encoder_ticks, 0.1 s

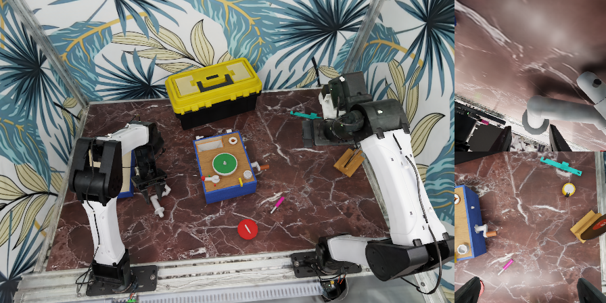R joints 7 71 91 -80 4 7, 268 -284 303, 48 0 -88, -1 -100 -1, 94. L joints -13 120 82 -84 8 -44, 241 225 45, -57 -2 -82, 45 -84 -29, 39. Camera -139 -7 882, 55 -3 -84, -8 -100 -1
2125,2858,3087,1135,2089,2124,94,1900,3418,2983,1089,2141,1547,39

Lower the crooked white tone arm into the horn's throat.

2125,2858,3087,1135,2089,2124,94,1894,3406,2943,1137,2148,1545,39
